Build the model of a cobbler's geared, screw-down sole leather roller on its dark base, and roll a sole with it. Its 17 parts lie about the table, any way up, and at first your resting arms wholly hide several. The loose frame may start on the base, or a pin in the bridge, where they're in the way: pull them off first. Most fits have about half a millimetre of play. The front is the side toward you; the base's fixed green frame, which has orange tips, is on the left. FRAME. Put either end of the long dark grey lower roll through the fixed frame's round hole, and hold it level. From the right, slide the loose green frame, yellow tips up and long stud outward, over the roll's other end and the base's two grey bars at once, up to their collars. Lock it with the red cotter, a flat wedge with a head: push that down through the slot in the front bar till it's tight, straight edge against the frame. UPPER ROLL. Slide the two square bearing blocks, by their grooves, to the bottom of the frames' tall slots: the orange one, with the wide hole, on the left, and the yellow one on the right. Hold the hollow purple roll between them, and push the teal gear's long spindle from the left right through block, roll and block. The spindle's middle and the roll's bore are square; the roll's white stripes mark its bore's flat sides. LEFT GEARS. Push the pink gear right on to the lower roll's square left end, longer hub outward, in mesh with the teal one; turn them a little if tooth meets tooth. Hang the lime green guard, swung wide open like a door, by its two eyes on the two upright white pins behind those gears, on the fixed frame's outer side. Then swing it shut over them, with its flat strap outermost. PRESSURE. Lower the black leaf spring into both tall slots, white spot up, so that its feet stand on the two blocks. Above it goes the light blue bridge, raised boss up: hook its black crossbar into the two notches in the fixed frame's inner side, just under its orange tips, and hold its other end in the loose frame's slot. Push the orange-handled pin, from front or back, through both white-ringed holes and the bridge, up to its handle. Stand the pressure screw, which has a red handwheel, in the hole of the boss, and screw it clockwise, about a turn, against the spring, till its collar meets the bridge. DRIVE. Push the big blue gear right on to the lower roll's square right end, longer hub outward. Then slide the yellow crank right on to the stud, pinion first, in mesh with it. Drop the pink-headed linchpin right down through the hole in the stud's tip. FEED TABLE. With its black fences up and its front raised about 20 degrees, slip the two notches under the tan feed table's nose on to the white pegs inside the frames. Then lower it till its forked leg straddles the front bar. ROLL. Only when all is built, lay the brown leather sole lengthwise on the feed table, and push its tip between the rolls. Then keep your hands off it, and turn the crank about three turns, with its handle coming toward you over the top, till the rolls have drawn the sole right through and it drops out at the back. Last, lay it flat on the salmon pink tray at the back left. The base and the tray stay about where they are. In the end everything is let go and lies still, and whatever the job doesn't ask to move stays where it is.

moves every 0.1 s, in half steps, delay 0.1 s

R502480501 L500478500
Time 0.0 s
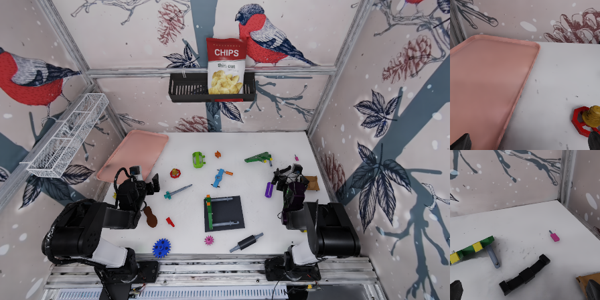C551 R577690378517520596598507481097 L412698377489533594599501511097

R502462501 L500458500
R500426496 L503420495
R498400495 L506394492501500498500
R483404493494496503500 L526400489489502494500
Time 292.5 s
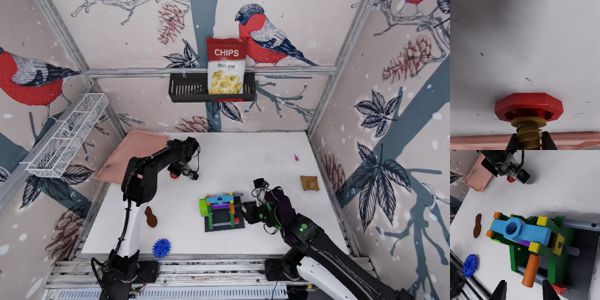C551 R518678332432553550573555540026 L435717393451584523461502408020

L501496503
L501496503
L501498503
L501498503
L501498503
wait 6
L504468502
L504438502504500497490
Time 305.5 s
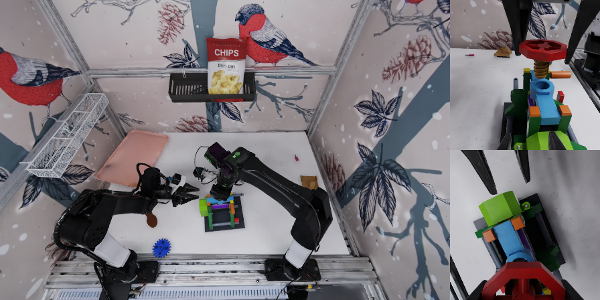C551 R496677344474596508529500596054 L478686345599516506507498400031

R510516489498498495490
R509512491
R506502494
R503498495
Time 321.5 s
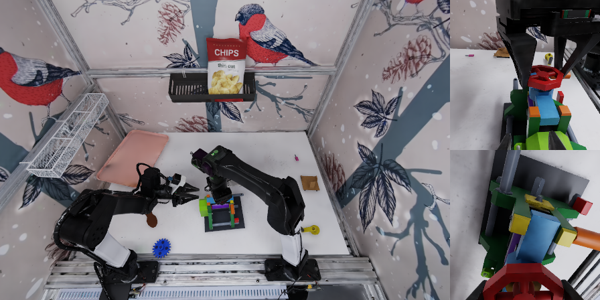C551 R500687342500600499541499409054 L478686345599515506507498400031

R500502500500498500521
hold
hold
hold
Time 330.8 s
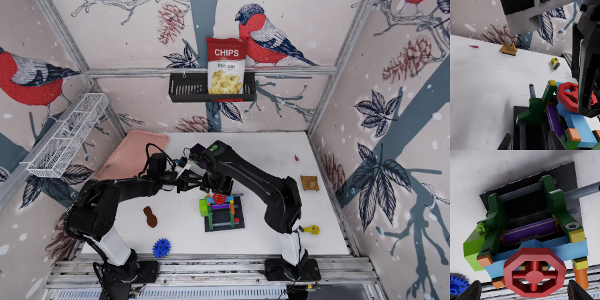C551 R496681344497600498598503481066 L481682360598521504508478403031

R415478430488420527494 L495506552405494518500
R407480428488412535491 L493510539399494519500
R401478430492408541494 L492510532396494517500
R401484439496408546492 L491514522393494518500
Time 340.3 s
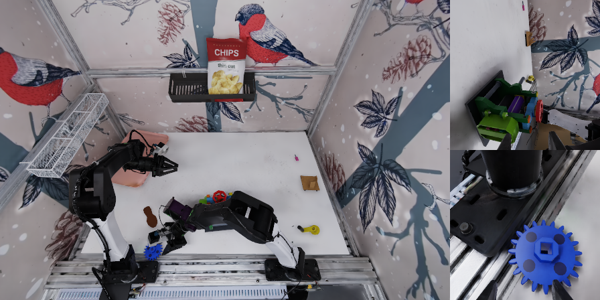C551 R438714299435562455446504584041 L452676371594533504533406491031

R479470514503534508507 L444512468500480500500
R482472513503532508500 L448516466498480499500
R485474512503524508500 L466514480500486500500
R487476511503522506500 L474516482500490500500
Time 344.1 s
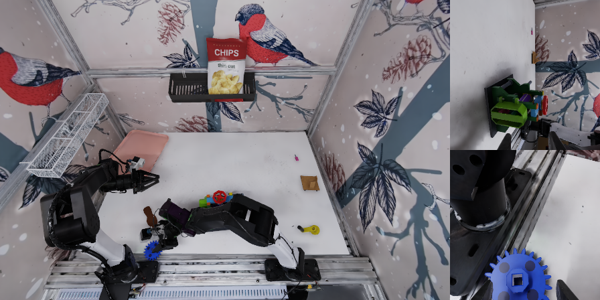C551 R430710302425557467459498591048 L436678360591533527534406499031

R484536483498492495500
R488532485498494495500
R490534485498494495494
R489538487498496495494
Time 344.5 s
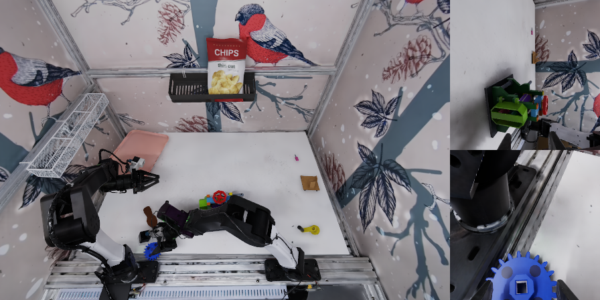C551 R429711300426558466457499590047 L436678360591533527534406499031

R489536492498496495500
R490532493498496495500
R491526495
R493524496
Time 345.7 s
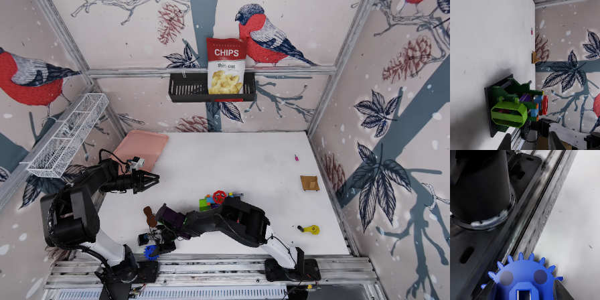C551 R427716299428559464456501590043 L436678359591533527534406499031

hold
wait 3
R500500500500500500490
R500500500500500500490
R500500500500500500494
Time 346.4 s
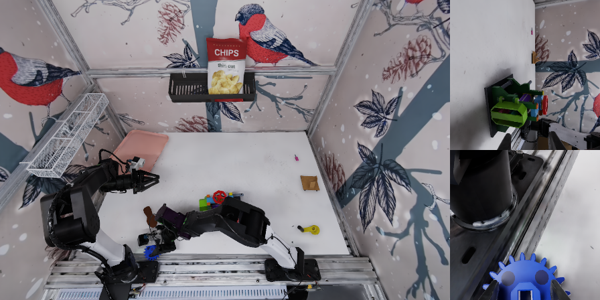C551 R427716299428559464455501589036 L436678359591533527534406499031

hold
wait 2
R500500500500500500493
R500500500500500500493
hold
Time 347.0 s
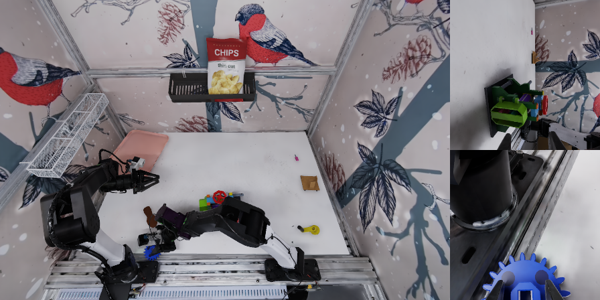C551 R427716299428559464455501589028 L436678359591533527534406499031

hold
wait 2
R500500500500500500494
R500500500500500500494
hold
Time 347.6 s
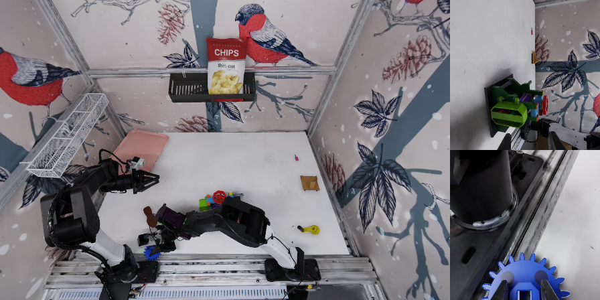C551 R427716299428559464455501589023 L436678359591533527534406499031

hold
hold
hold
R500500500500500500478
R500500500500500500478
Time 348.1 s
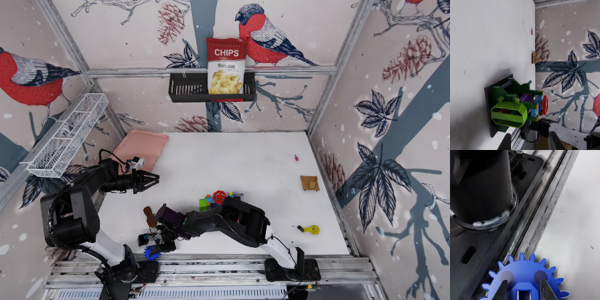C551 R427716299428559464455501589022 L436678359591533527534406499031

R500500500500500500479
R500500500500500500480
R500500500500500500480
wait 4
R511476513 L524492515504510505500
R523452526 L548486530507518508500
R545418551492512498490 L583470548515526515500
R563384574487524495490 L605458562521530520500
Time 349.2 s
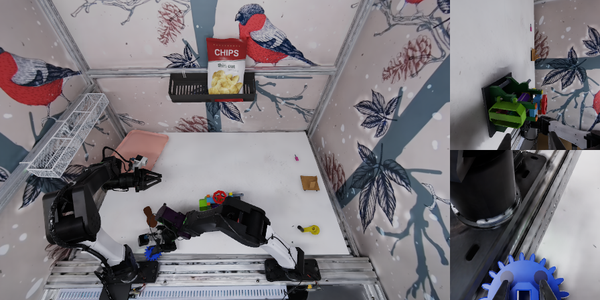C551 R429715299430560463455502589021 L440677361592533522535406496031

R578360593476540494490 L620448564525528520500
R587360596466552491490 L626444566526524518500
R601380587456560486490 L619448554522516514500
R610400579447564481490 L606450547521512511500
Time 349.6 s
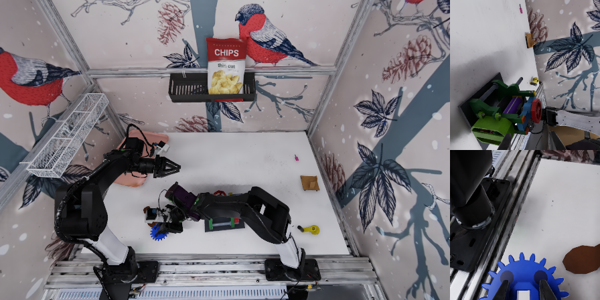C551 R438694315423557472472510596021 L461669367592538507538410478031

R621410571442566481490 L582456537519506508500
R628410566439570483490 L565462535517502507500
R637414554437572487490 L537474529513498505500
R641418545436574489490 L518484525510496503500
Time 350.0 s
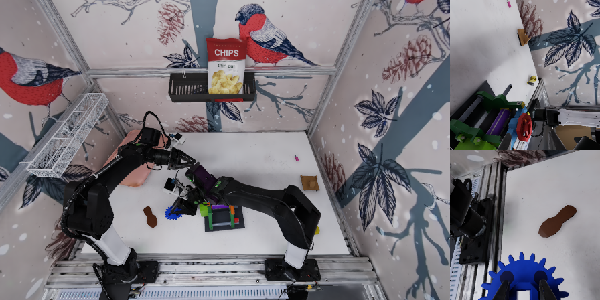C551 R455677328419557485505533594021 L475663369592540502538413470031

R645436538435574490490 L507490522510494503500
R646450532434574492490 L506490519510494503500
R646474527433576494490 L506490519510496503500
R644488522431576498490 L505490516510496503500
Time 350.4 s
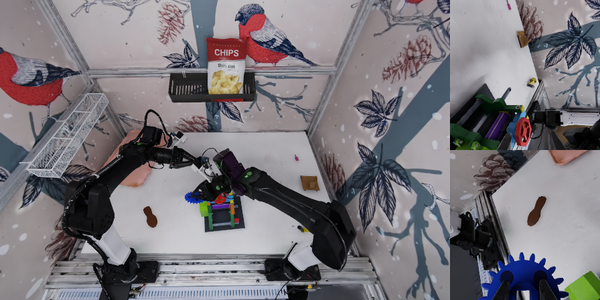C551 R477664337417556500538556574021 L476663371592540503539413471031

R642504518432574500490 L504490514510498503500
R638512517434574506490 L504490509508498502500
R630528515435574508490 L503492506
R627538513435572511490 L503496504
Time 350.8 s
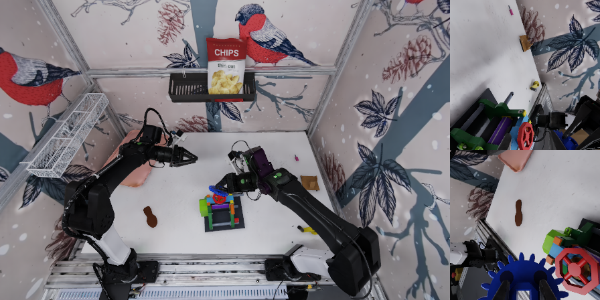C551 R500663343419557516558574534021 L476662372591541506541414468031

R622552513438572515490
R621560514441572518490
R617572510443570522490
R613576510446570526490
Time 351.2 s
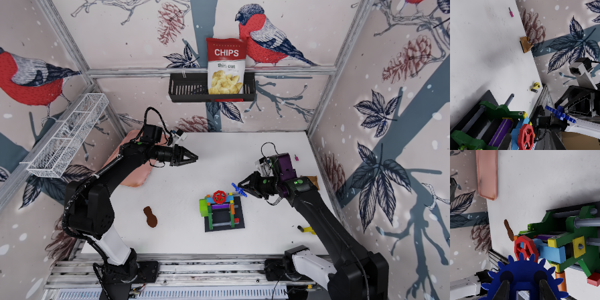C551 R521671347425558530558581488021 L476662373591541507541415468031

R604584505450568530490
R594588502454568532490
R568600500463566532490
R547610500468564531490
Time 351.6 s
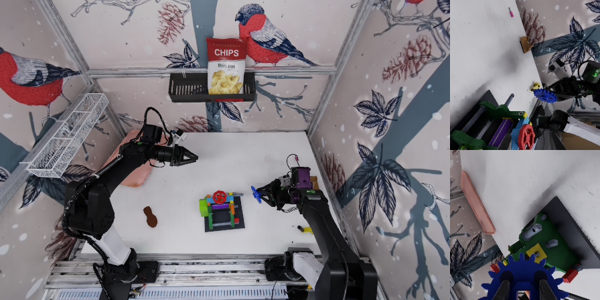C551 R540687347431560541535577446021 L476662373591541507541415468031

R501602503481546524490
R471586512493534517490
R457556521506524510490
R459538526512522507490
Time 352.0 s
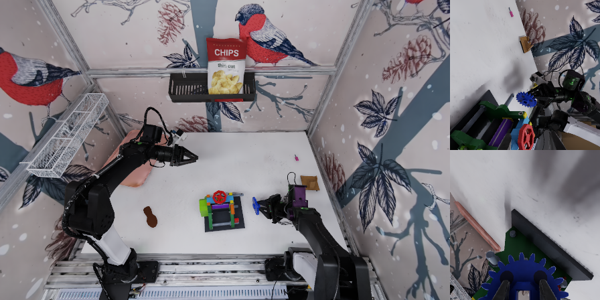C551 R538706342432560543515568428021 L476662373591541507541415468031

R471518534516522504490
R474508536516520504490
R480504534514518503490
R483502532512518502490
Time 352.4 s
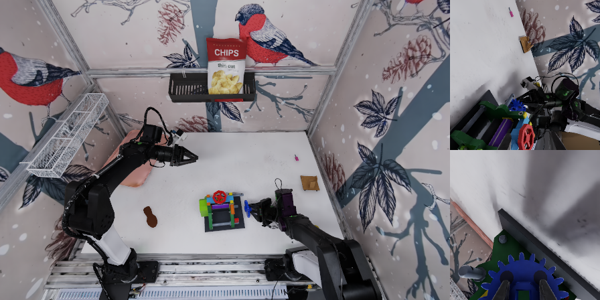C551 R530712343432558545512569429021 L476662373591541507541415468031

R484502526511516501490
R484504521511514501490
R495502518509514500490
R506500514507514499490
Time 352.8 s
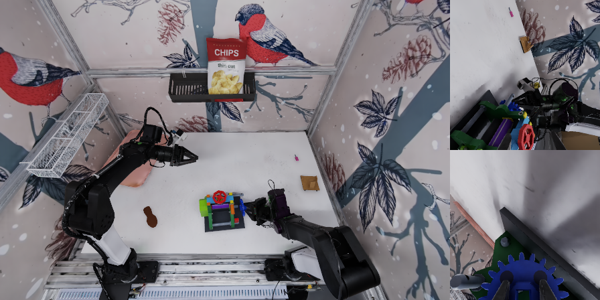C551 R526713344432557547510570430021 L476662373591541507541415468031

R510496515509512500490
R511498510507510499490
R510498507507508499490
R512502504504508500490
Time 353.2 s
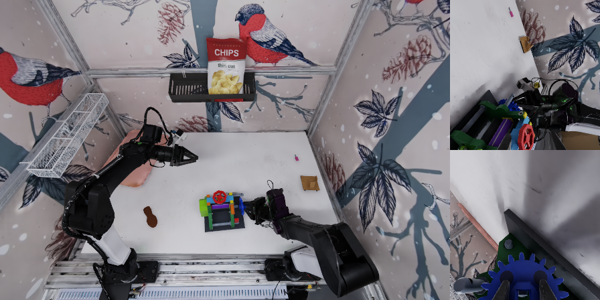C551 R525713346433556549509572431021 L476662373591541507541415468031

R510500503503508499490
R506496506504506500490
R503494506
R501496503
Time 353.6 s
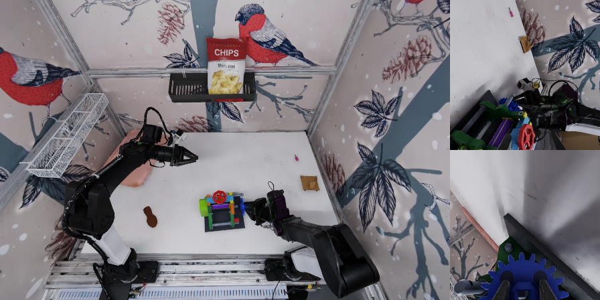C551 R526713346435555552507572431021 L476662373591541507541415468031

hold
hold
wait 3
R496502500
R491504500
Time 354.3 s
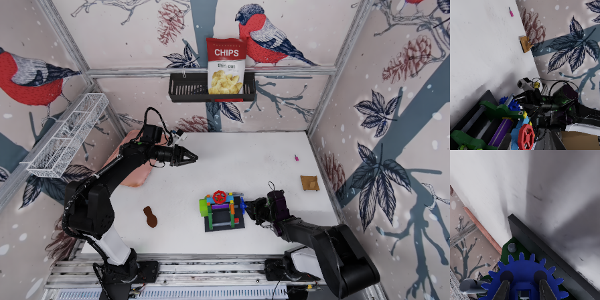C551 R526713346435555553506573432021 L476662373591541507541415468031

R493504501
R497506501
R502506501
R502506501
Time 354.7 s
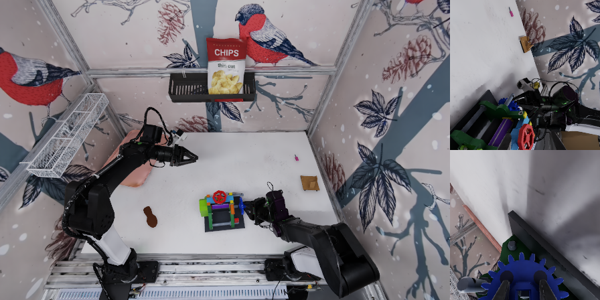C551 R525713346435554553506574433021 L476662373591541506541415468031

R502506501
R502506501
R502504501
hold
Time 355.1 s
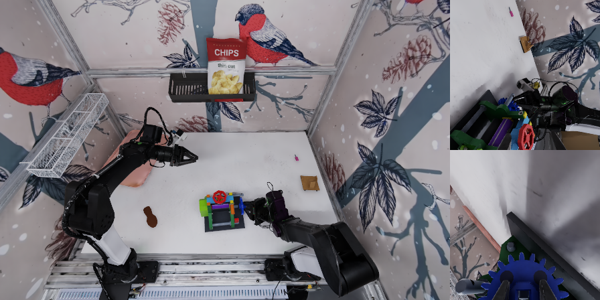C551 R525713346435555553506573432021 L476662373591541506541415468031

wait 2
R497500501
R496500500
R493500501
R491498500
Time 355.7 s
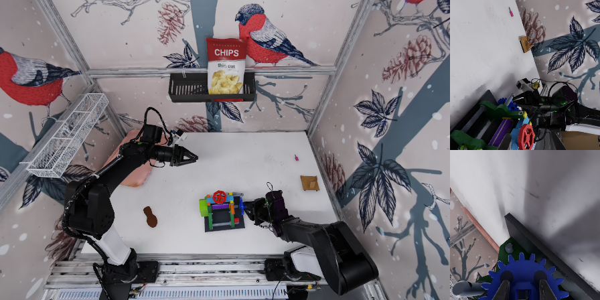C551 R525714346435555553506573432021 L476662373591541506541415468031

R488498501
R486496501
R490496502
R493496501
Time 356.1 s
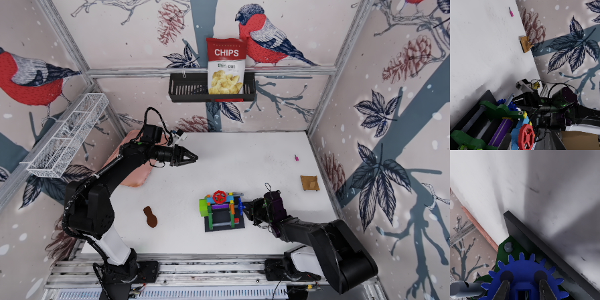C551 R524714346436555553506573432021 L476662373591541506541415468031

R495498502
R495498502
R496498500
R496496500
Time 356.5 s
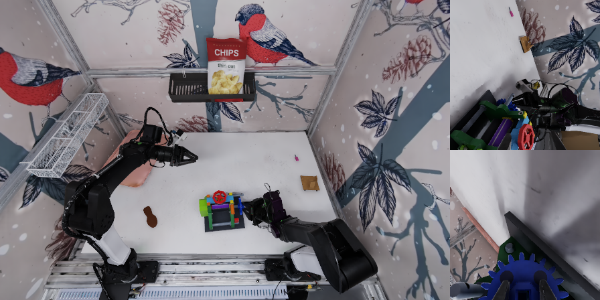C551 R524714346436555554506573432021 L476662373591541506541415468031

R496498500
R496498500
R496498500
hold
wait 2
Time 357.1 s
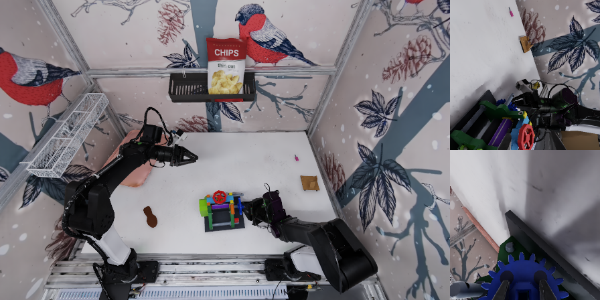C551 R524714346436555554506573432021 L476662373591541506541415468031

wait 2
R496498500
R489498499
R486498497499498502490
R486498497
R484498496
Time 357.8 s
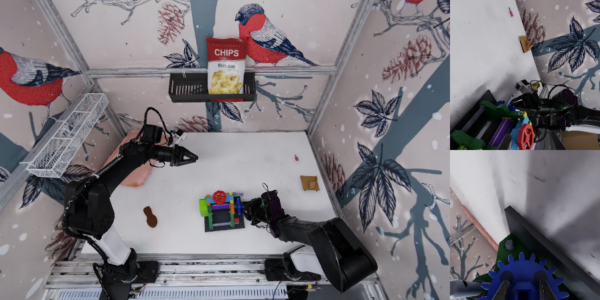C551 R522713346435555553507573432021 L476662373591541506541415468031

R482498495
R480496496
R480496496
R482496495
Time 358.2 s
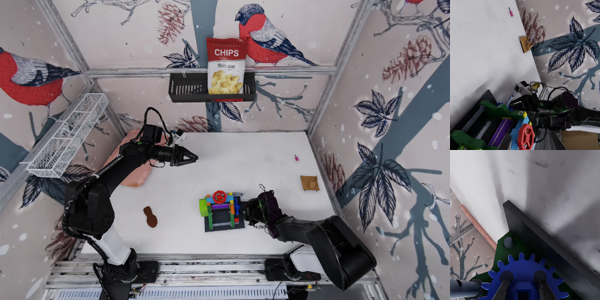C551 R520713346436555553507573432021 L476662373591541506541415468031

R488496498
R492496498
R492496498
R490496497
